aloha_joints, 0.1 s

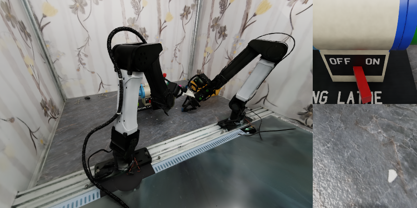R joints 21 76 18 6 -27 -28, 227 -130 24, 34 63 -70, 87 -50 -2, 53. L joints -60 103 41 17 -52 -38, 302 45 61, 90 0 -43, 0 -100 -1, 26. Camera -328 326 430, 80 -37 -48, -42 -91 0
[-1.044, 1.800, 0.717, 0.304, -0.916, -0.668, 0.28, 0.375, 1.318, 0.320, 0.099, -0.475, -0.497, 0.56]

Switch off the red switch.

[-1.044, 1.800, 0.717, 0.304, -0.916, -0.668, 0.27, 0.305, 1.140, 0.350, -0.154, -0.530, -0.568, 0.56]
